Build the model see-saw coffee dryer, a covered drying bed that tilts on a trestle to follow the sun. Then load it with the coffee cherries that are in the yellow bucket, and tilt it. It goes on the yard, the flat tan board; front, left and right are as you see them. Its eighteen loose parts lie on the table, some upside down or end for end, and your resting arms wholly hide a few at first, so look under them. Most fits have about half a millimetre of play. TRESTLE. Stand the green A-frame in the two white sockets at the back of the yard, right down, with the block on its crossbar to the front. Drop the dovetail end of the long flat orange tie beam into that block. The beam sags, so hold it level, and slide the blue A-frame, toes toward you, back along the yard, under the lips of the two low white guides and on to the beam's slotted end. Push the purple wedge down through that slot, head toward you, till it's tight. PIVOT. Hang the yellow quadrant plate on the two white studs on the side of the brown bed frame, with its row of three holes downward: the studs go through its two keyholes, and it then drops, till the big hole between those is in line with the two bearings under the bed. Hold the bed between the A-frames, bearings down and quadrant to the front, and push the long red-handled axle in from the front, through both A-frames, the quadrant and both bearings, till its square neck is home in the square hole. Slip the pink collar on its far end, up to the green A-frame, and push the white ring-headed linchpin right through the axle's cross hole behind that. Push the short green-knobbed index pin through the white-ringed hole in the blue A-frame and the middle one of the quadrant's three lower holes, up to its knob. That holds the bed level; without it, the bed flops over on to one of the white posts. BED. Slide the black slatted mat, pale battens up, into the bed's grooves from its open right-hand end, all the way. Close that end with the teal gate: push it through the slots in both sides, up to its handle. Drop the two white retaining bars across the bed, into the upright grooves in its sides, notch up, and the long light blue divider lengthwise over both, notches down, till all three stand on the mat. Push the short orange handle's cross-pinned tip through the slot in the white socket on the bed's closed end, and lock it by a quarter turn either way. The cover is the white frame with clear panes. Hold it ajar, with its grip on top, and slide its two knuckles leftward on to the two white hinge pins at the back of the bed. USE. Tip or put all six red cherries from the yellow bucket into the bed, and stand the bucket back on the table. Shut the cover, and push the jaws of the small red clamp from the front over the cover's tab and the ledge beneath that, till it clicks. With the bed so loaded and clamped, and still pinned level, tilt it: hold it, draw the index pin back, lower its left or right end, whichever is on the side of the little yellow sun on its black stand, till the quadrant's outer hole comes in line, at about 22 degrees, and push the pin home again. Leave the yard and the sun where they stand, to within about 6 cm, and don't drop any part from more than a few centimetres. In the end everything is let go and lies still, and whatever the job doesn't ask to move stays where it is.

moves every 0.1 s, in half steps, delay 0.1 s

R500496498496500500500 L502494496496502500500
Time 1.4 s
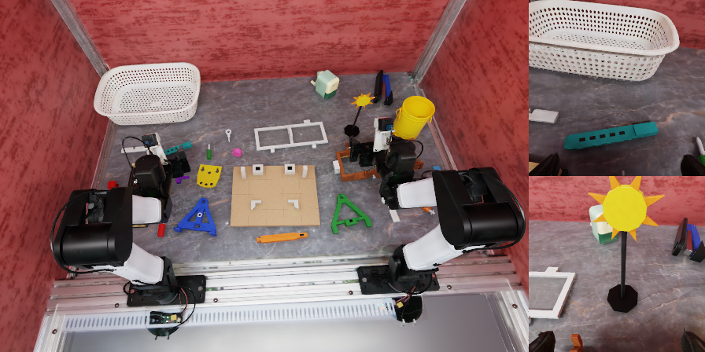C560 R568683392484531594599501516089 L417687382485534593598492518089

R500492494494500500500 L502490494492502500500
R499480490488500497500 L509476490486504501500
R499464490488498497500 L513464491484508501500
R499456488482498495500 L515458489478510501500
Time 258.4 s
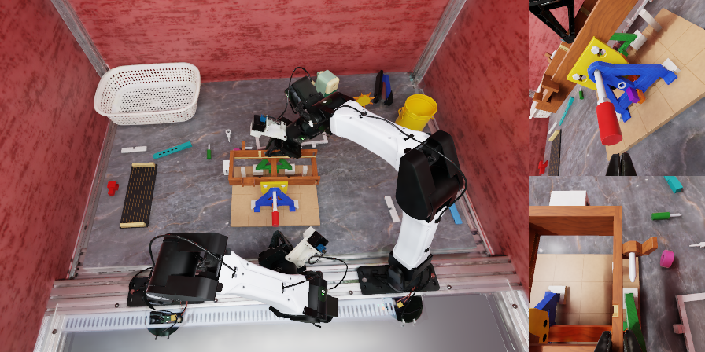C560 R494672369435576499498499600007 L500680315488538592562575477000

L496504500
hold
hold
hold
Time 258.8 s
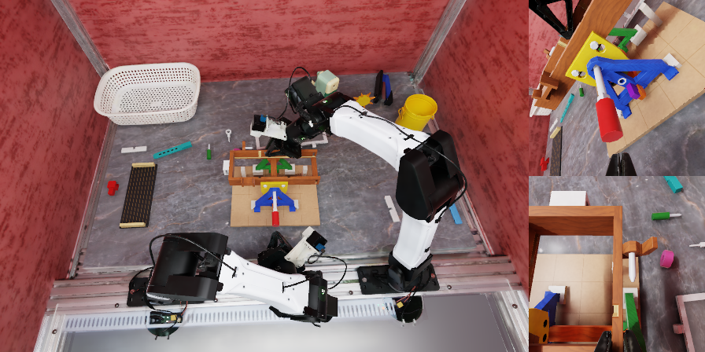C560 R494672369435576500498499600007 L499680315487539591562575477000

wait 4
R500498500
R502498500
hold
R502498498
R502498498
hold
hold
hold
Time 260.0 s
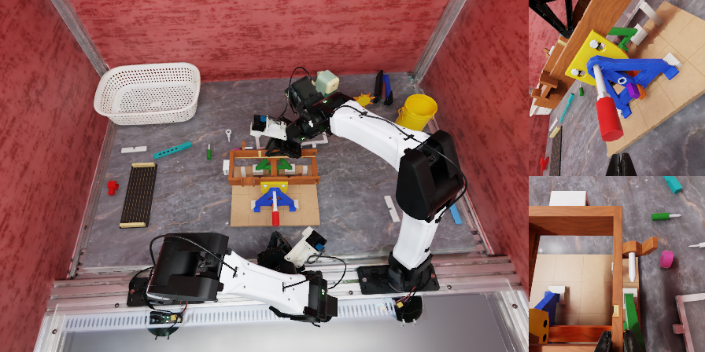C560 R494672369435576500498499600007 L499680315487539591562575477000

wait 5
R502500496
R502500496498500498493
R504500496
R504502496
R504502496
R502500496
R502502496
R504500496
R504500496
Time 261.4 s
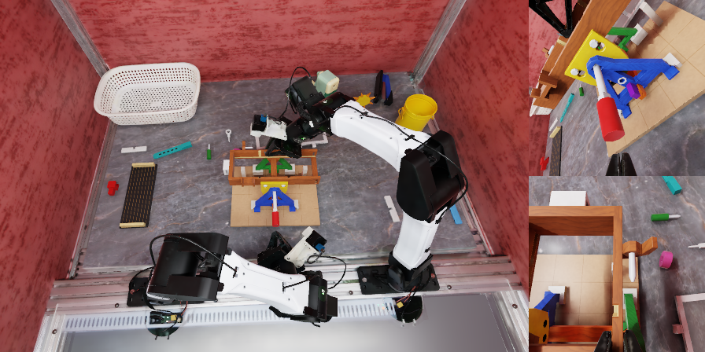C560 R494671369434575500498498600007 L499680315487539591562575477000

R502500496
R502502498
hold
hold
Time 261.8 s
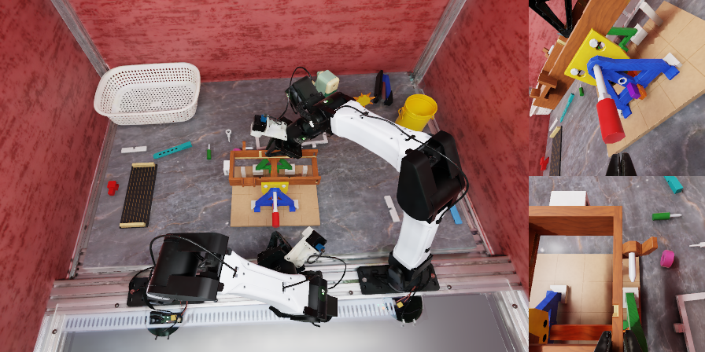C560 R494671368435576499498499600007 L499680315487539591562575477000

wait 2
L500500504
L500502508500500502500
L499502512
L499500512500502506500
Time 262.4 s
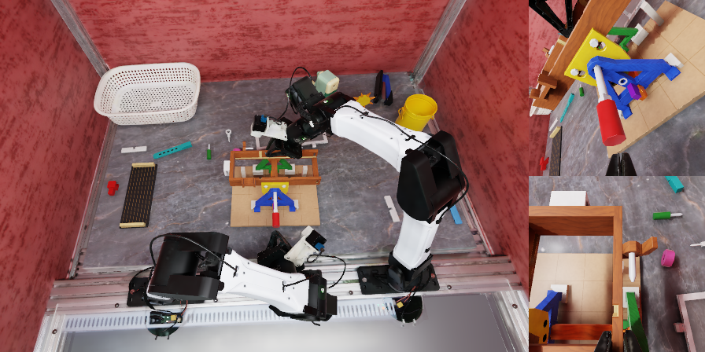C560 R494671368435576499498499600007 L499681316486539591562575477000

L499498512
L501498512
L501496514
L503494514
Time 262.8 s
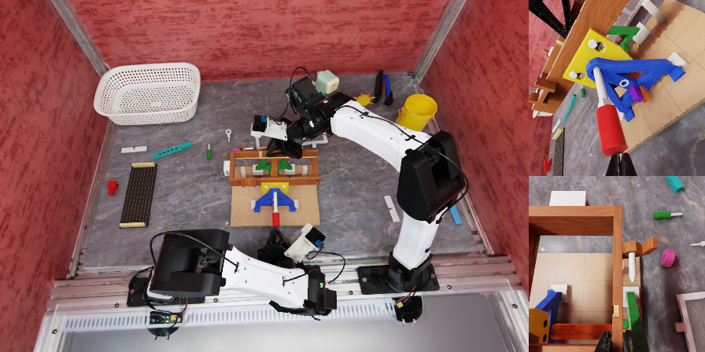C560 R494671368435576499498499600007 L498682318485538591560577477000

L503492514
L503488516
L503486516
L503484516498502494500
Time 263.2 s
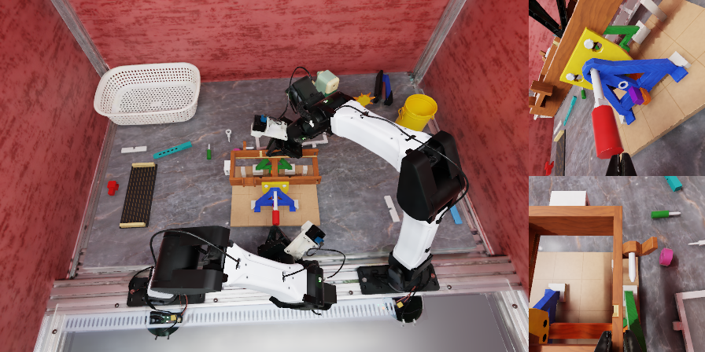C560 R495671369435576500498498600007 L498683320484538591558578477000

L505482514498502492500
L505480516500502492500
L505480514500502492500
L505480514500502492500
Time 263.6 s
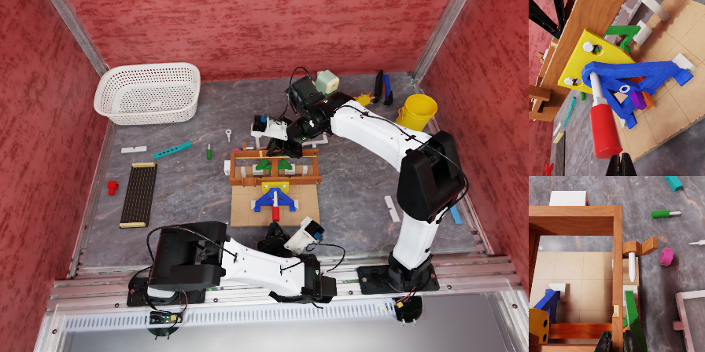C560 R495671369435576500498498600007 L498683322484539591558578477000

L505480514500502492500
L507480516500502492500
L505480516500502492500
L505480516500502492500
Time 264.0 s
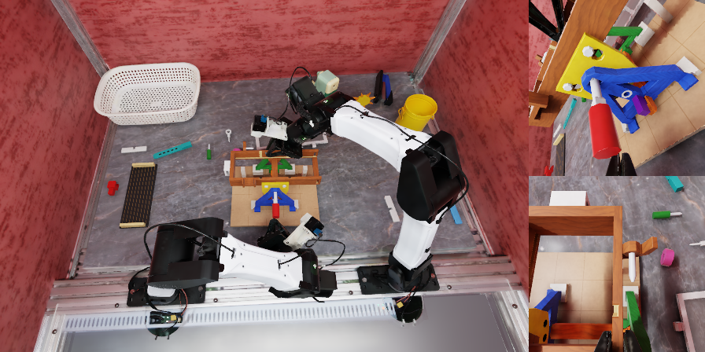C560 R494671368435576500498499600007 L497683324484539591558578477000

L505480518501502490500
L500500500500500500500
hold
L500498498
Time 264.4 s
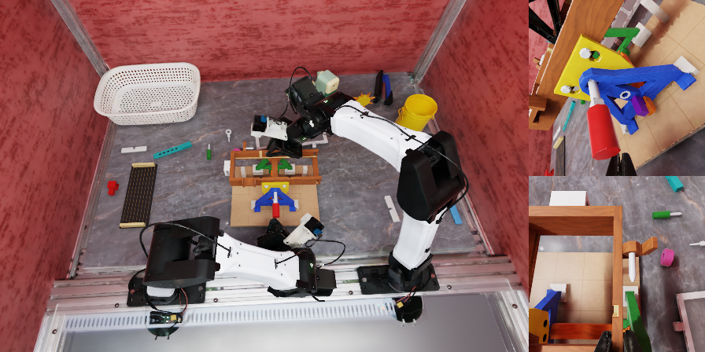C560 R494671368435576500498499600007 L498684325485539591556579475000

L500496500
L502494500
L502494498
L502494498
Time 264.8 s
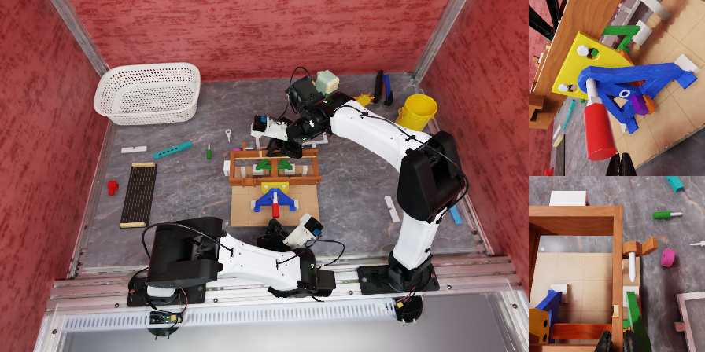C560 R494671368435576499498499600007 L497684325484539591556579476000

L502494492500502500500
L505494486
L505496482
L505496480
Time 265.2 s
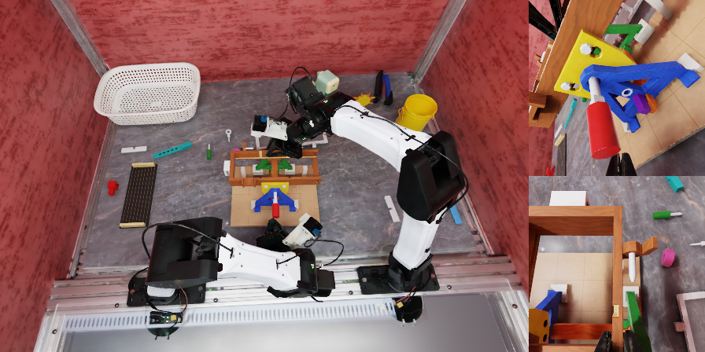C560 R494671368435576499498499600007 L497684324484539591556579476000

L507492482502504506500
L505488488505506512500
L506482492509508519500
L504478494511510521500
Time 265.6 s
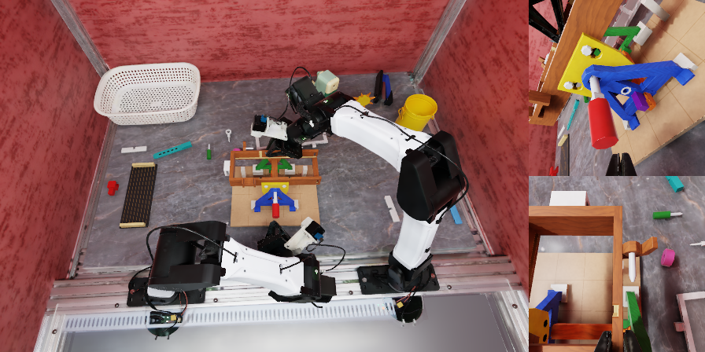C560 R494671368435576499498499600007 L497683323484538591555580476000

L506476494513510523500
L506474494513510523500
L504480500509508517500
L502486508505506512500
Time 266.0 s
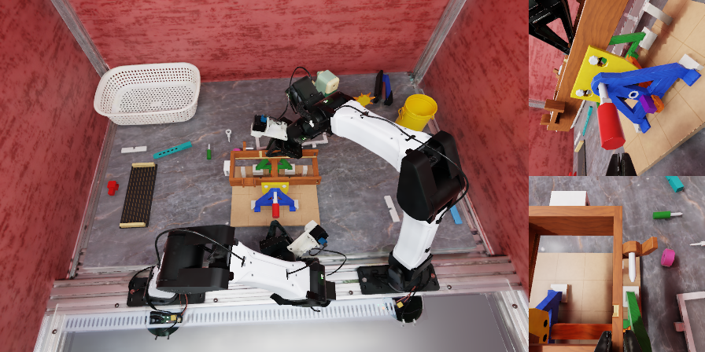C560 R494671368435576499498499600007 L498680322485530594544587479000

L500490508504504506500
L500492504502502504500
L498494502
L498496502
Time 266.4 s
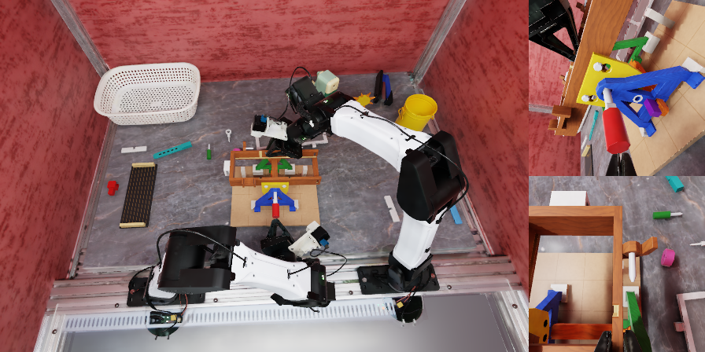C560 R494671368435576499498499600007 L499679323486528595541589480000

L498496502
L498496502
hold
hold
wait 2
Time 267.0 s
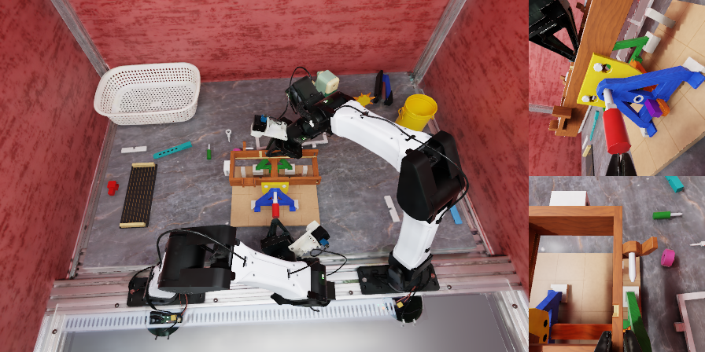C560 R494671368435576499498499600007 L499679323486528595540589480000

hold
hold
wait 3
L498498502
L498498506
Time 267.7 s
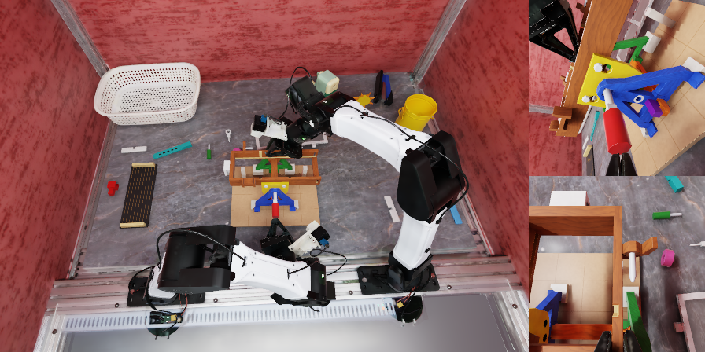C560 R494671368435576499498499600007 L499679323486528595540589480000

L498500508
L499502510
L503504510
L505506510
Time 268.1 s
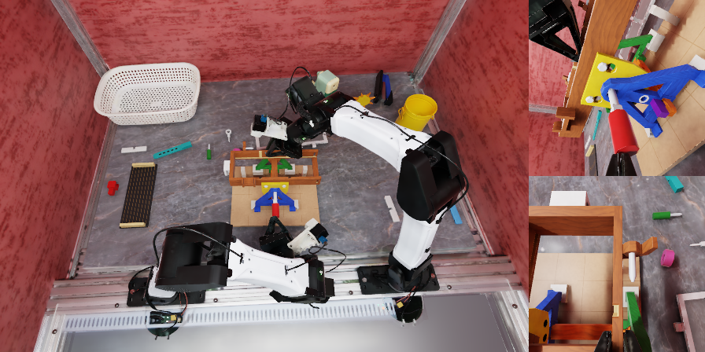C560 R494671368435576499498499600007 L498678324485527595539590480000

L507506510
L507506510
L507504512
L505506512
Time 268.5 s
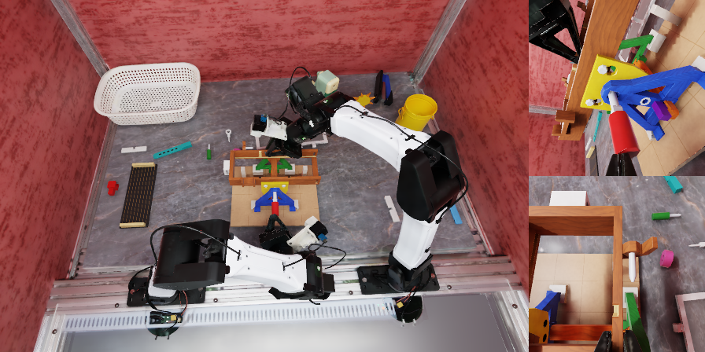C560 R494671369435576500498499600007 L498678326485528595538590480000

L505506512
L505506512
L507506510
L507506510
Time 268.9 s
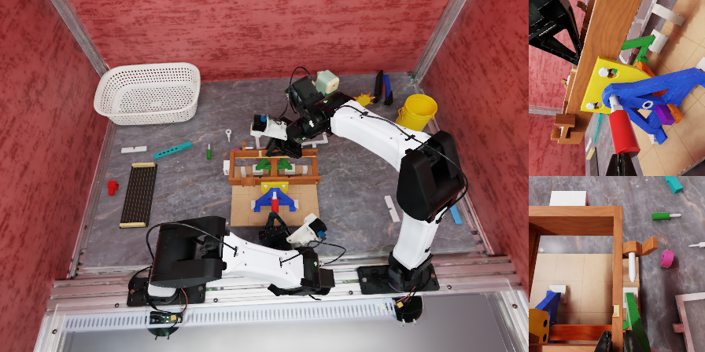C560 R494671369435576500498499600007 L497678328485528595538590480000

L507506510
L507506512
L507506512
L507506512
